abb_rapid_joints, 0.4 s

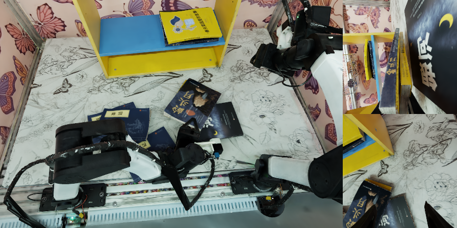R joints -10 70 68 -52 -12 13, 316 -323 216, 59 11 -80, -23 -93 -30, 67. L joints -83 117 45 48 -58 71, 197 -96 70, 90 -37 -22, -20 10 -98, 25. Camera -115 2 710, 49 -4 -87, -8 -100 0
T_ROB_R: MoveAbsJ [-10.1,69.7,67.6,-52.3,-11.7,13.2], vmax, fine, tool0;
T_ROB_R: g_MoveTo 67.1;
T_ROB_L: MoveAbsJ [-82.7,117.0,45.4,47.9,-57.9,70.8], vmax, fine, tool0;
T_ROB_L: g_MoveTo 25.3;

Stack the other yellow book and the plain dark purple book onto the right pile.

T_ROB_R: MoveAbsJ [-17.3,71.3,72.8,-61.1,-11.0,-6.6], vmax, fine, tool0;
T_ROB_R: g_MoveTo 72.7;
T_ROB_L: MoveAbsJ [-82.2,107.3,45.0,46.5,-57.6,78.3], vmax, fine, tool0;
T_ROB_L: g_MoveTo 0.4;
